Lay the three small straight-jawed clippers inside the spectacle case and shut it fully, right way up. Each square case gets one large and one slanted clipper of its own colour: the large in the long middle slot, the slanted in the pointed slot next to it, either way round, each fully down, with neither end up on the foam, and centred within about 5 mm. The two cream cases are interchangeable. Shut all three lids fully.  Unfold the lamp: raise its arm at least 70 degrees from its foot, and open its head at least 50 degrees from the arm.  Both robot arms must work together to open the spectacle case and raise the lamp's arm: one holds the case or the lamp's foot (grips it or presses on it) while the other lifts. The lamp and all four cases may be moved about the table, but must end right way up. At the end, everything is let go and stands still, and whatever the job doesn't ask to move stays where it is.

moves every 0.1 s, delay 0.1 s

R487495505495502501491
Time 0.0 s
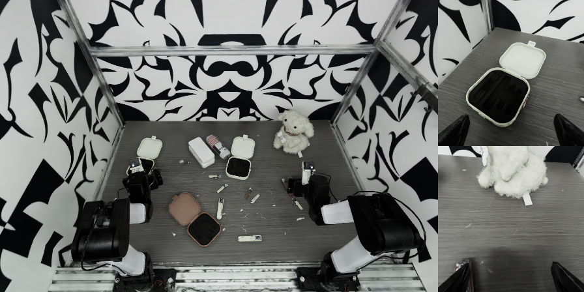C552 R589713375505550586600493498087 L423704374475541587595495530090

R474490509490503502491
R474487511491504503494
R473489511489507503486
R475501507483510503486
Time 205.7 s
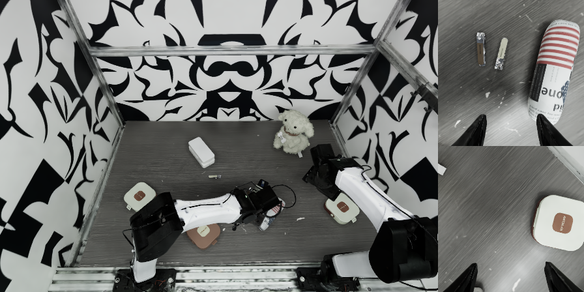C552 R599696356531591529570499428074 L535707333523591535583500444053

L533496500503513495522
L529496501503511495522
L527497500503510495512
L525497500503509495500
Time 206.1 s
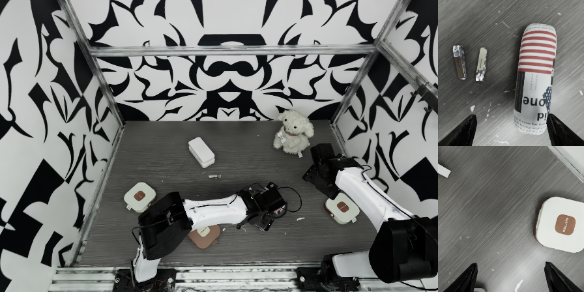C552 R599695356531591529570500428074 L541709332528590533577500436075

L524497500503508495500
L524496501503507495500
L524495501503507495500
L524495500503507495500
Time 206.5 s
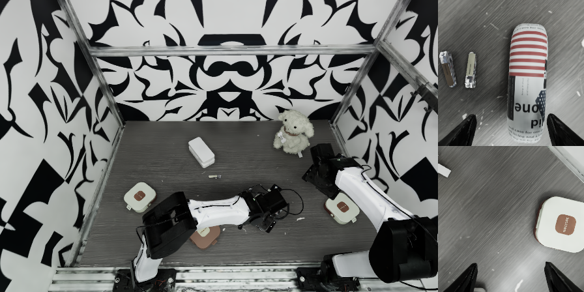C552 R599695356530591529570500429074 L544711332529590532574500432075

L521494500503506495500
L518493501502504495500
L516492502502503495500
L515492502502503496500
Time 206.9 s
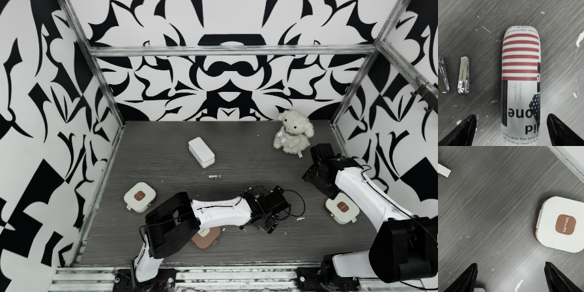C552 R599695356531591529570500429074 L545711332530590532572500431075

L515492502502503496500
L514492502502503496500
L511493501502502496500
L507496500501501497500
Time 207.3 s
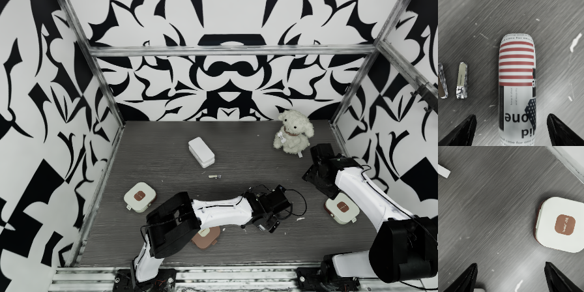C552 R599695356531590529570499428074 L547710332533589533571499429075

L504498500
L502498500
hold
hold
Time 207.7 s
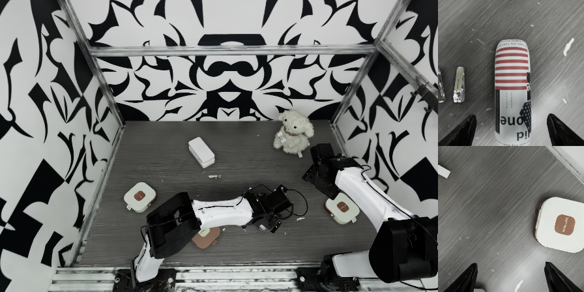C552 R599695356531590529570499428074 L549710332535588533570499429075

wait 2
L501506501
L503510501
L503513502
L502512501
L501510501
L500509500
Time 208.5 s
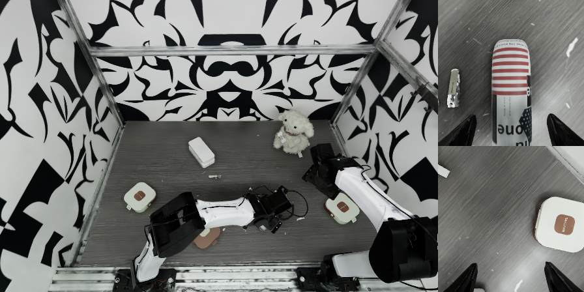C552 R599695356531590529570499428074 L550712333535588533570498429075

L499511500
L497514499
L496516498
L494515498
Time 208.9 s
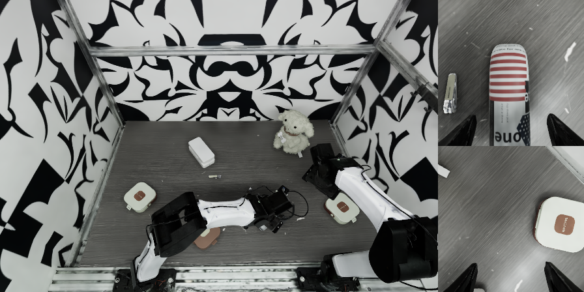C552 R599695356531590529570499428074 L551714333537587534570498429075

L493513497
L493511497
L493510497
L493510497499500503500
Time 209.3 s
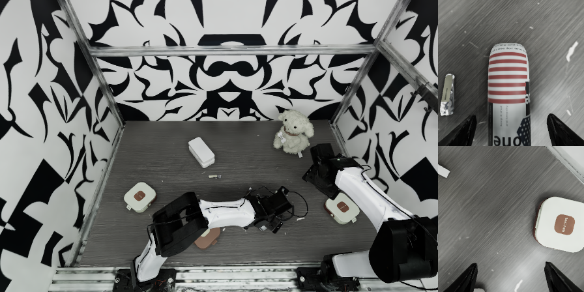C552 R599695356531590529570499428074 L551714334537587534570498429075

L493510497499500503500
L494509498
L495506498
L497503499
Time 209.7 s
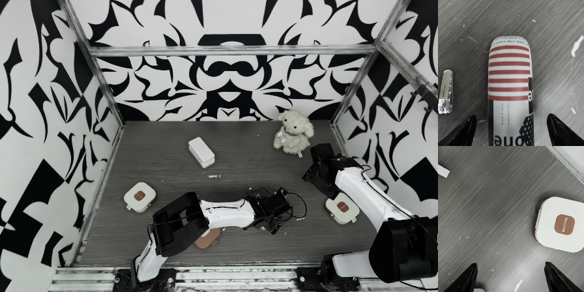C552 R599695356531590529570499428074 L550716333535588533570499429075

hold
hold
hold
L500499500500500500460
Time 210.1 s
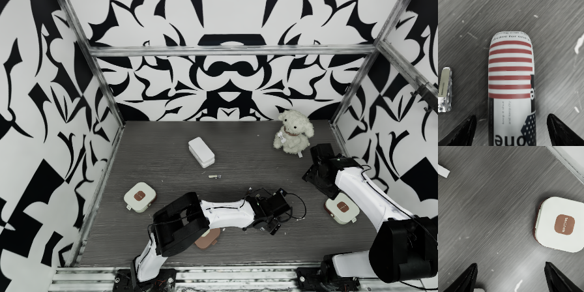C552 R599695356531590529570499428074 L549717333534588533570499429066

L500499500500500500460
L500499500500500500460
L500499500500500500460
L500499500500500500460
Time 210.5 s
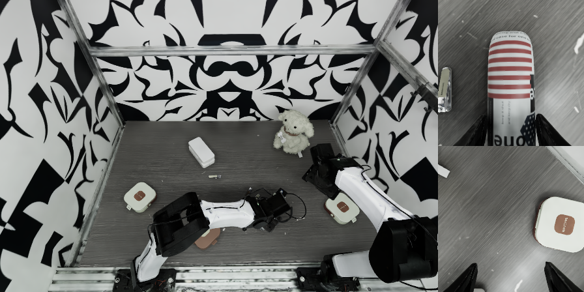C552 R599695356531590529570499428074 L549717333535588533570499429050

L500499500500500500460
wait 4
L495498502500507500490
L489497504500514500490
L484497504500521500490
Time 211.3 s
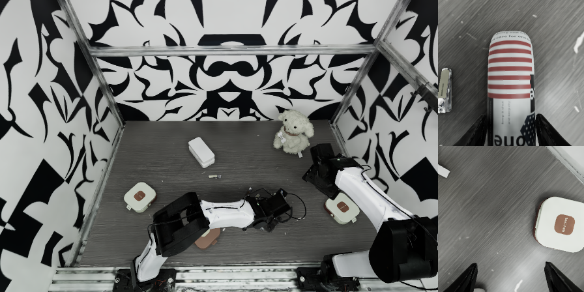C552 R599695356531590529570499428074 L550717332537588531567499425050

L480498505499524501490
L480497505500526501490
L482497503500527500490
L482497501500528500490
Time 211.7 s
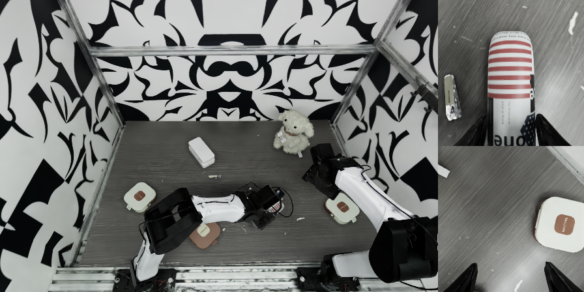C552 R599695356531590529570499428074 L544717335542588522548498413050

L482497500500528500490
L482497500500528500490
L482497499500529501490
L481497498500529501490
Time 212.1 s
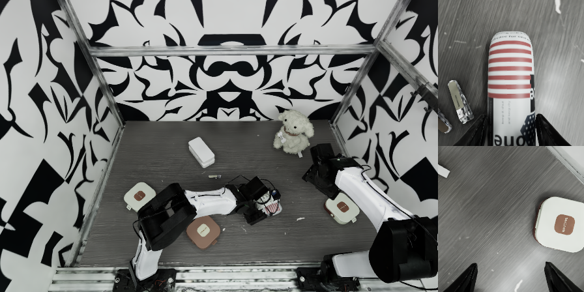C552 R599695356531590529570499428074 L540717337547588511525499403050

L481497498499529501490
L485497497499521501490
L486497497499520501490
L489497496499519501490
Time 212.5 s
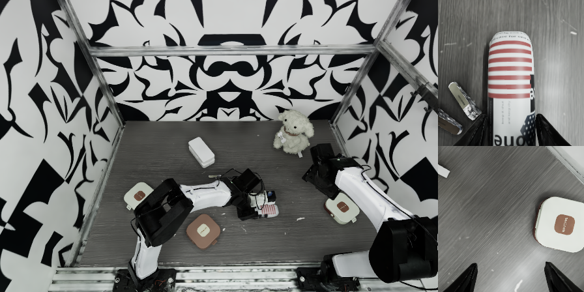C552 R599695356531590529570499428074 L536717338548588501503500400050

L489497497498519500490
L490498499498518500490
L492499500497519499490
L493500500497519499490
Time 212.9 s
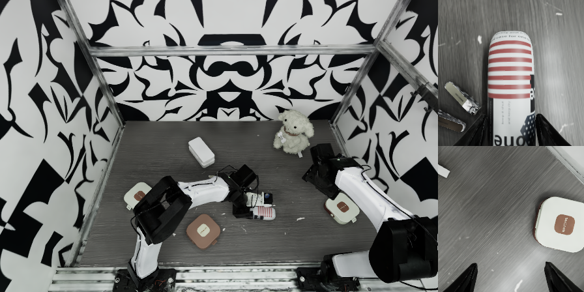C552 R599695356531590529570499428074 L533716339546588493484500401050

L494500498497514499490
L495500495497509499490
L496500494496505499490
L497500495496503500490
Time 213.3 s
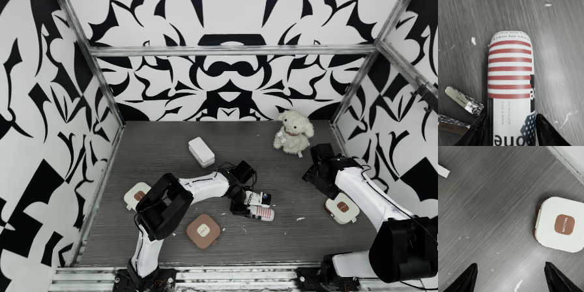C552 R599695356531590529570499428074 L532717339546588490476501403050

L498500495496502500490
L498500496496502500490
L499499498497501499490
L499499499
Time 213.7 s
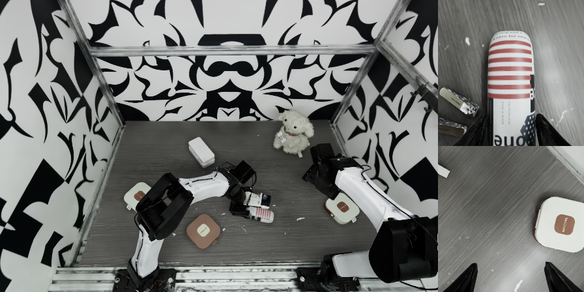C552 R599695356531590529570499428074 L532717338545588486474498403050

hold
hold
hold
hold
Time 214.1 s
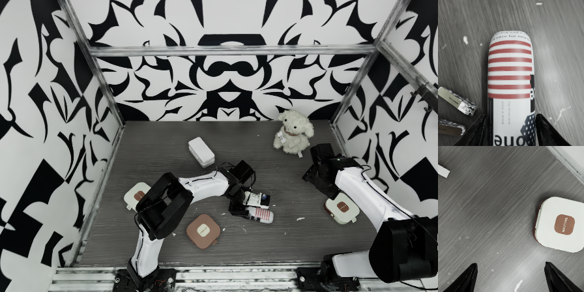C552 R599695356531590529570499428074 L531717338546588485474498403050

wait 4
R496496498498494503500
R493493496497488505500
R489496493496481507500
R487499491495477508500
R487502489495475509500
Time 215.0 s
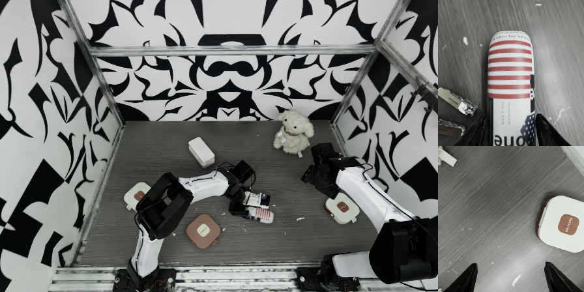C552 R596694355523593530579500439074 L531717338546588486474498403050

R486506487494474509500
R485509486493473510500
R484510485493472510500
R484510485494472511500
